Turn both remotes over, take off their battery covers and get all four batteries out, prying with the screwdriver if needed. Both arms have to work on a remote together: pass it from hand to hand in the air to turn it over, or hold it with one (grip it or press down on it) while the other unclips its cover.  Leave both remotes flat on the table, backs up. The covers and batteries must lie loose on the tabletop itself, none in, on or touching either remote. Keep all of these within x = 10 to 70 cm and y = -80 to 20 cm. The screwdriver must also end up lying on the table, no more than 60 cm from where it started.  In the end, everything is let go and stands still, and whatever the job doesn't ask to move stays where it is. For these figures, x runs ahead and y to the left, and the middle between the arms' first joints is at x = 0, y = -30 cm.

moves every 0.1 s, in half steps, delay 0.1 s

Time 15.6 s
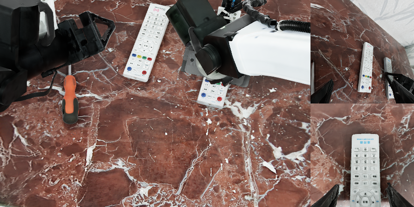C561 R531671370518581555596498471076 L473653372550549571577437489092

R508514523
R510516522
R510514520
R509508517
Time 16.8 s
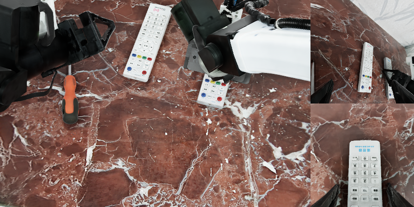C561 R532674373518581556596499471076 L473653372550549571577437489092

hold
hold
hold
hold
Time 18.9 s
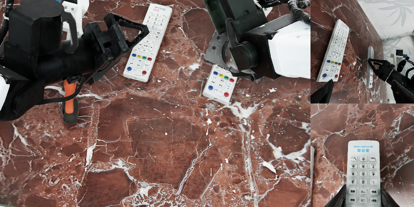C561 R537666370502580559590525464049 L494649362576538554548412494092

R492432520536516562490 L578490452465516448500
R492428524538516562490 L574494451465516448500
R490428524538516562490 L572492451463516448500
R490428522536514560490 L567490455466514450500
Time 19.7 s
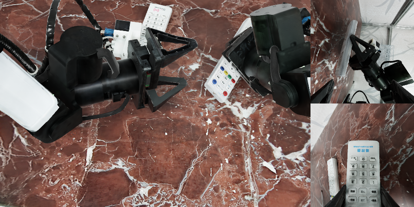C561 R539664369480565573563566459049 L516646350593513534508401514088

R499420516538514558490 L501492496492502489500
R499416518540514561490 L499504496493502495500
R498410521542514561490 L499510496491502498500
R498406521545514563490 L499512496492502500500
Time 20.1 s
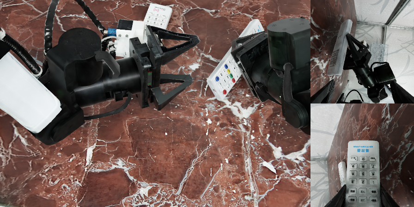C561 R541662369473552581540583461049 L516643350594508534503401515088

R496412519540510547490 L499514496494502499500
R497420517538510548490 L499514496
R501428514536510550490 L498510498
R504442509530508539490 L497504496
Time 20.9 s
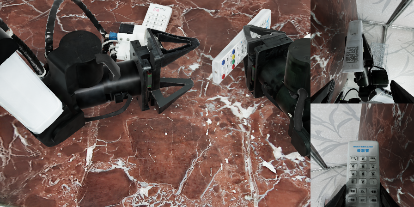C561 R542657370469528591506596472049 L516645350594509533503402518088

R505444505522504518490
R503446506521502514490
R505456503518502509490
R505460503516502507490
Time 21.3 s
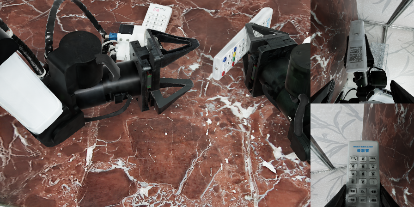C561 R542654371468523592501597476049 L516645350594509533503402518088

R504464501515502505490
R502470502511502506490
R502476502509500504490
R502482502507500503490
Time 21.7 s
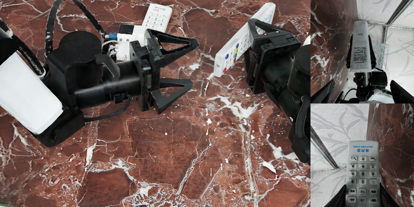C561 R542651371468518593498598480049 L516645350594509533503402518088

R502488500
R498494498
R498496498
R498496498
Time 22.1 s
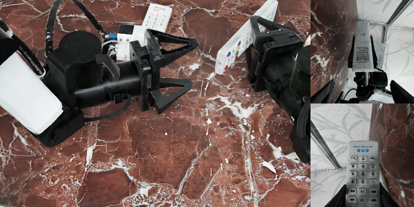C561 R543650371469517593498598482049 L516645350594509533503402518088

R498496498
R498496498
R498500498
R498502498
R498504498
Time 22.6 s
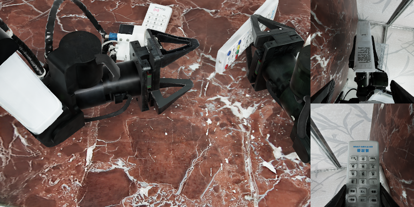C561 R543650371469516594497598482049 L516644350594509533503402517088

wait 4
L521502512498500498488
L537500521497502496488
L537500525497500496494
L543508522
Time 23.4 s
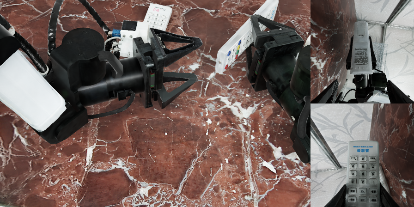C561 R543650371469516594497598482049 L520643352594506532501401515077

L540516517494500499500
L540518517492500502500
L534518518492498502500
L527514515492498502500
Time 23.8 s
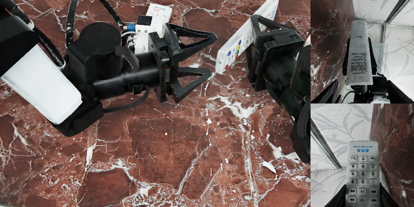C561 R543650371469516594497598482049 L525643353595506531501401515077

L525516513492498502500
L525518513492498502500
L525520513492498502500
L525520513492498502500
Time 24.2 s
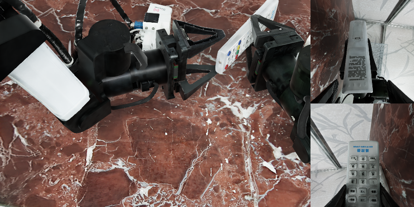C561 R543650371469516594497598482049 L527643354595506532501401515077

L521518512492498502500
L516516509492498502500
L512516508492498502500
L509516506492498502500
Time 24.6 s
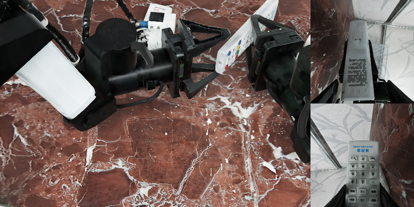C561 R543650371469516594497598482049 L529643355595506532501401516077

L509516506494498501500
L509516506494498501500
L507514505
L503506504
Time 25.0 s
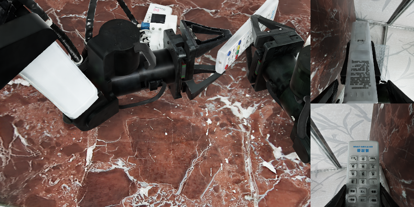C561 R543650371469516594497598482049 L530645355594508532502402518077

hold
hold
hold
hold
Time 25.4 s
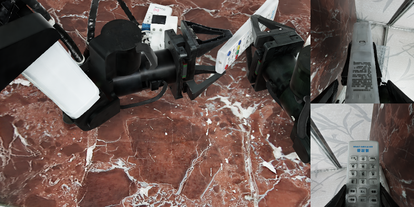C561 R543650371469516594497598482049 L530645356594508533501402519077

hold
L500500500500500500460
L500502500500500500460
L500502500500500500460
L500500500500500500460
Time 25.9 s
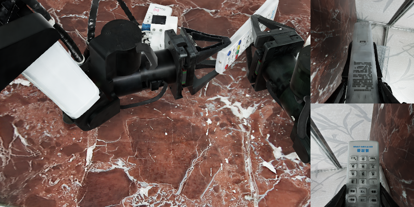C561 R543650371469516594497598482049 L530645356594508533502402519049

L500500500500500500460
L500500500500500500460
hold
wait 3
R500502500498500498529
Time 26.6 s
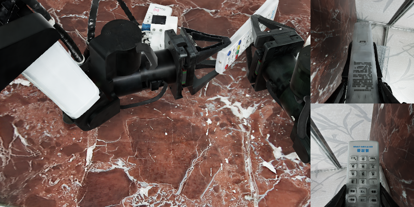C561 R543650371469516594497598482049 L530645356594508533502402519049

R500502500498500498529
R500502500500500498525
R500498502 L500492500
L500486500
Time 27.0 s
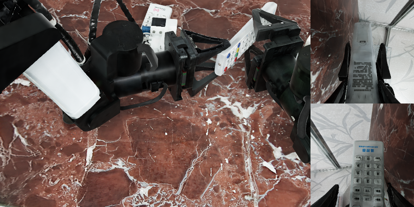C561 R543650371469517593499598482077 L530647356594510532503402520049

L500486500
R508494476500500502506 L500488500
R517490450500500502506 L500488500
R525484428500500502510 L500488500
R526474424503500504507 L502488500
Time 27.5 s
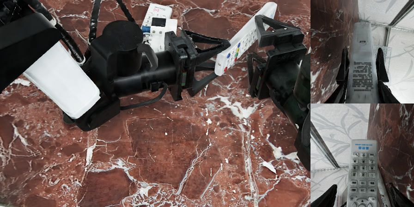C561 R545651364469519593499598480086 L530647356594510532503402520049

R515476452 L503494493517506505490
R506486477 L504500487529510515490
R506500491500492490500 L503506483541514523490
R512508488497484476500 L504510477544516528490
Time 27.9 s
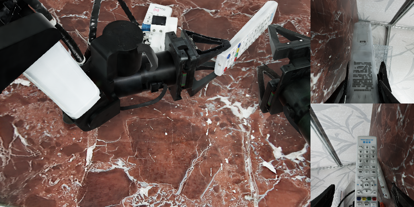C561 R547647358467517593501598482089 L530648355594512532509401509049

R515510483497476464500 L505512473547520532490
R514512479498472458500 L506512470547520534490
R508520476495466454500 L505516471547522534490
R505528475493464452500 L505520471548522536490
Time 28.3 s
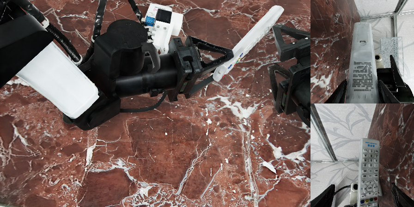C561 R551646357462522590518597484089 L531649352594518529522403490049

R506526477492464451500 L505520473548522536490
R504520479493464452500 L505518473550522535490
R503514483495464452500 L503516475550520535490
R505512483495464452500 L502518477550518535490
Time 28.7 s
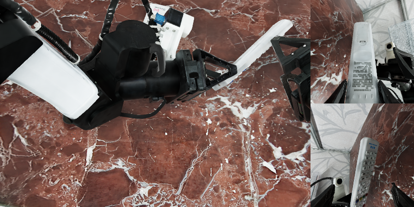C561 R553648354455535582546588487089 L532653347593528524535414464049

R506516480495464452500 L500518480550518535490
R510518478493464452500 L501520482550518535490
R510518476493464454500 L499520484550516535490
R512516475493464454500 L499518484550516535490
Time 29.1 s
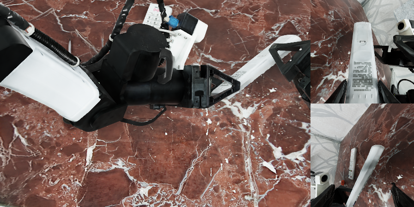C561 R555649352453547574566575495089 L532657344590537524544430444049

R512514475493464454500 L497516484548516536490
R512512475495464454500 L497514484548516536490
R513512475495464454500 L497514486550516535490
R515512475493466454500 L495516487550516535490
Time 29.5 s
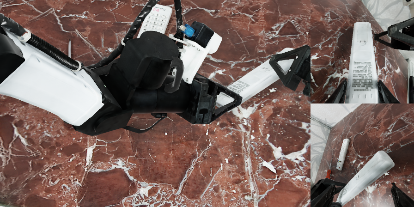C561 R557650350453559566582557506089 L533659341586545525547451427049

R517510474493466454500 L495518487550516535490
R520510476493468454500 L494516489548516536490
R524512475493468454500 L496512489550516535490
R526514475493470452500 L496510491550514535490
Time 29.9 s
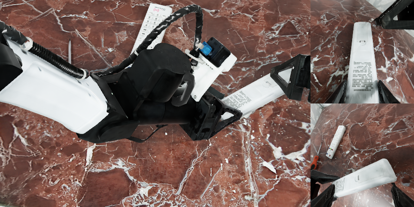C561 R558650347456568559589541519089 L533663338581551529547473416049

R526516475493470452500 L494532491545514532490
R526516475493472452500 L493556495540512529490
R521528482491472453500 L492562502527506521490
R516540489491472453500 L489570504516502517490
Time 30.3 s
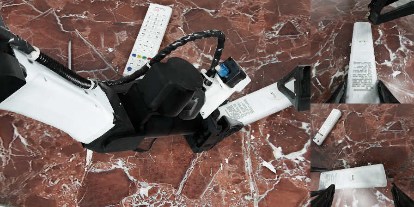C561 R562651345465577554593520532089 L534668336577555533543496410049

R504552501491478465500 L488550502510500510490
R498554509492486477500 L490528502507500505490
R495546515493494487500 L492518500
R492534522499498494500 L492516500
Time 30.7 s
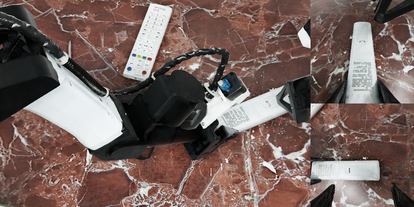C561 R562659345471584547591509540089 L533672337576555536543500410049

R492526522 L489522496501502506490
R492522520 L487528496500502508490
R492524514 L487530494500502508490
R492526512 L487530494500500508490
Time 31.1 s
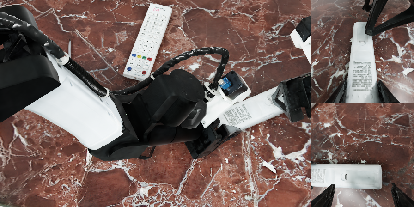C561 R561661348472583548591507541089 L534671337576554536543500409049

R492526510 L487528496500500508490
R491530506 L487526496499500506490
R492524502 L487526494499502506490
R494520499 L487526494499502506490
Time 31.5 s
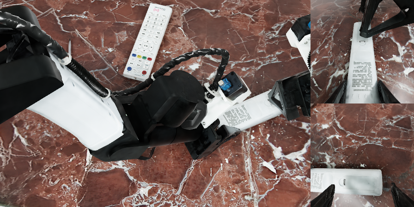C561 R560663350472583549591506542089 L534672337576554536543500410049

R497518496494502499500 L487522496499500506490
R497518494494504499500 L493512497
R497518493494504499500 L496510499
R497518493494502499500 L496510499
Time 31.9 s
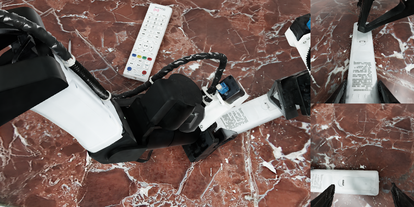C561 R560663351472582549591505542089 L533674337576555536542501409049

R499516494494502501500 L496508499
R501514494494504501500 L494508499
R501508496 L494508499
L493508497
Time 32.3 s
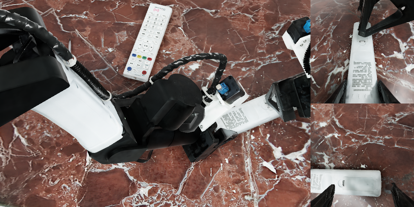C561 R560665350473584548591506541089 L533674337576555536542501409049

L494508499
L496508499
L496508499
L496508499
L496508499
R496510499500500502500 L496508499
R494520499501500504500 L496506499
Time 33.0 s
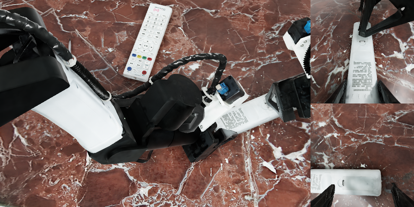C561 R560666350473584548591507540089 L533674337576555536542501409049

R494524499501500506500 L496506499
R493518503502500508500 L496506499
R493510507503500507500 L496506499
R492506510505498507500 L496506499
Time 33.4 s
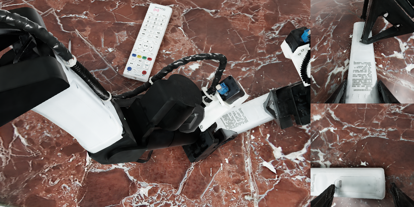C561 R560670349473584547592508539089 L533674337576555536542501409049

R493504507505498505500 L496506499
R495506505 L496506499
R495508505 L496506499
R496508503 L496506499
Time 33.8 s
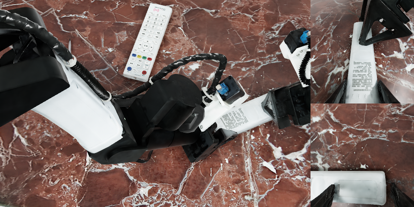C561 R559671350472583549591508540089 L533674337576555536542501409049

R498506498 L496506499
R499506496 L496506499
R499506494 L496506499
R499506494 L496506499
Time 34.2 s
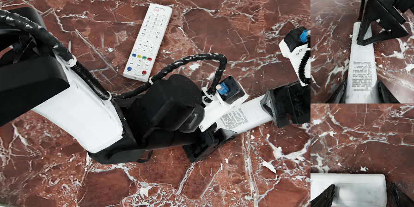C561 R559671351471582550591508540089 L533674337576555536542501409049

R499506494 L496506499
R499506494 L496506499
R501506494 L496506499
R501506494 L496506499
R501506494 L496506499
R501506494 L496506499
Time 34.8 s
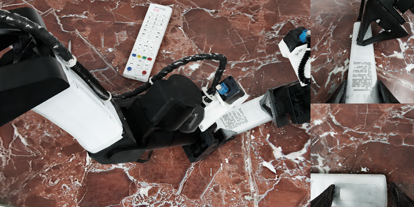C561 R559671351470582550591509540089 L533674337576555536542501409049

R501506494 L496506499
R501506494 L498504498
R499506494496500501478 L498506498
R499506494496500501478 L498506498
R505506495497502496488 L498504498
R505504495498502498490 L498504498
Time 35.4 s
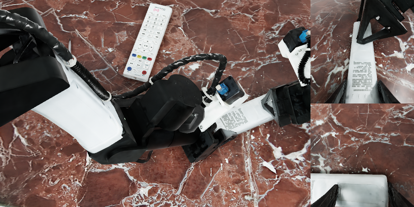C561 R558671351469581549591510541078 L533674337575555536542501409049

R505504495498502498490 L498504498
R503504495498502498490 L498504500
R501500496493500505490 L498504498
R502496498490500512490 L498504498
R500492498487500517490
R500488498486498523490
R500486498485500527490
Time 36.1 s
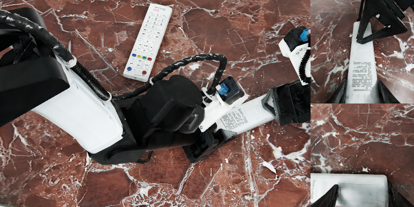C561 R558671351466582547590514541079 L533674336575555536543501410049

R500486498485500529490
R500488498488500523490
R500490498491500516490
R500492498492502512514
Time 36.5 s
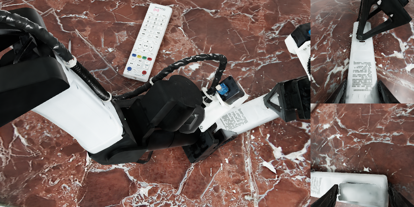C561 R559670351459580544588523541079 L533674336575555536543501410049

R500494498494502509510
R498494498494502509506
R494480513504500509500
R492480514505500507500
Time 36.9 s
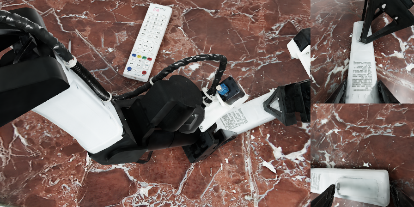C561 R559672349457581540588527539088 L533674337575555536543501410049

R495480515505500505500
R497482517507500503500
R511458504504506501500
R524434489502512500500
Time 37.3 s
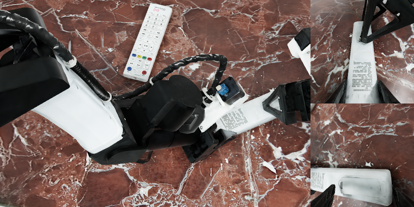C561 R559670348456581538588531537088 L533674337575555536543501410049

R522440488496526499500
R511454496491536498500
R502484500483544495500
R500500500476550492500
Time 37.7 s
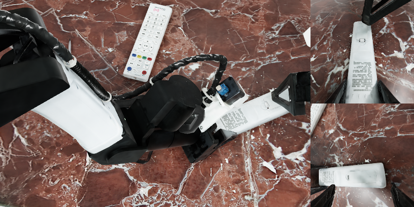C561 R561664347460582540591533523088 L533674337575555536543501410049

R498500502478552492500
R503496507480554492500
R505498507480556490489
R505500507480556490489
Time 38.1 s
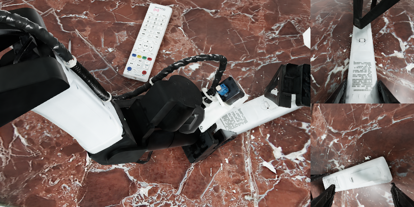C561 R558663347470588537594534494080 L533674337575555536543501410049

R505504505478556490487
R507508503478556490493
R507506503478556490489
R506506501478554490492
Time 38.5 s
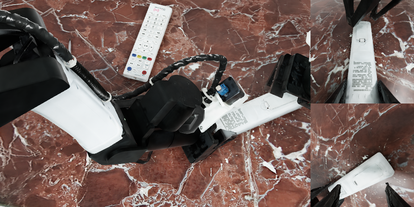C561 R557664347479592532590531470067 L532674337575555536543501410049

R506504501480554490488
R506504499477554488493
R506506497477554488489
R506504497477554488492
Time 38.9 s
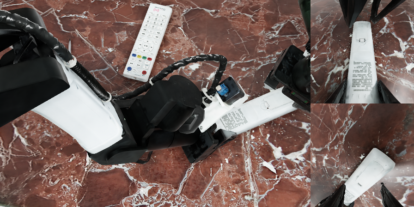C561 R555664348486596525580526446053 L532674336575555536543501410049

R507506495477554488488
R507506493477552486493
R504506491477552486495
R504506489475552487500
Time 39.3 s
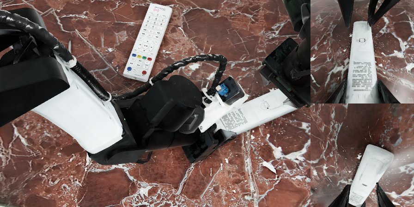C561 R554664348491598515564517425041 L532674336575555536543501410049

R506506489475552487500
R508506486475550487500
R510504486481536485500
R511504484487520486500
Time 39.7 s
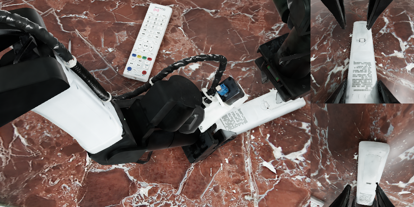C561 R553665348494600505544507410040 L532674336575555536543501410049

R513504485493510487500
R514504487498504488500
R513504491498500488500
R511504492500498488500
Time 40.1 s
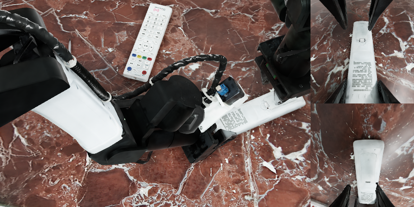C561 R553665348495600503539505408040 L532674336575555536543501410049

R511504494500498488500
R509504494500498492500
R507504497
R506502497
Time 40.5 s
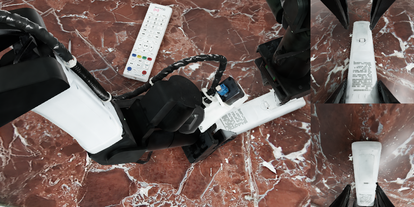C561 R554665348500600504540504408040 L532674336575555536543501410049

R503502495
R501504496
R501502496
hold
